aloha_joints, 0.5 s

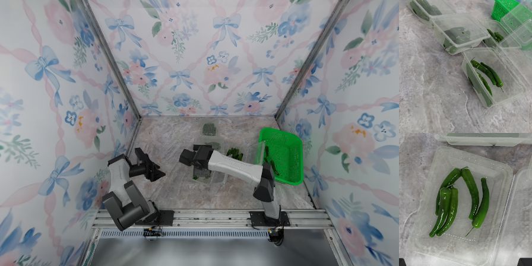R joints 67 117 114 -82 21 69, 176 51 138, 36 -6 -93, -6 -100 4, 34. L joints 35 76 49 -75 65 78, 204 281 128, 45 -79 -41, -70 -60 39, 74. Camera -126 59 886, 62 1 -78, 1 -100 -1
[0.613, 1.319, 0.858, -1.315, 1.136, 1.356, 1.00, 1.165, 2.048, 1.994, -1.424, 0.359, 1.207, 0.46]

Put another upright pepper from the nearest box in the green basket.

[0.613, 1.319, 0.858, -1.315, 1.136, 1.356, 1.00, 1.013, 2.068, 1.872, -1.210, 0.304, 0.950, 0.46]
